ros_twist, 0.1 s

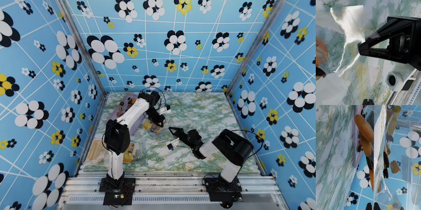R 313 -15 106, 67 72 -16, -5 26 96, 3. L 303 45 164, -21 -47 -86, -70 -54 47, 2. Camera -117 67 886, 63 0 -77, 0 -100 -1

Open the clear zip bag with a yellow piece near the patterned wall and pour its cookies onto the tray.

right_twist: {linear: {x: 0.002, y: -0.003, z: 0.005}, angular: {x: 0.00, y: 0.00, z: 0.00}}
right_gripper: {position: 0.000}
left_twist: {linear: {x: -0.001, y: 0.002, z: 0.003}, angular: {x: -0.02, y: 0.00, z: -0.02}}
left_gripper: {position: 0.000}
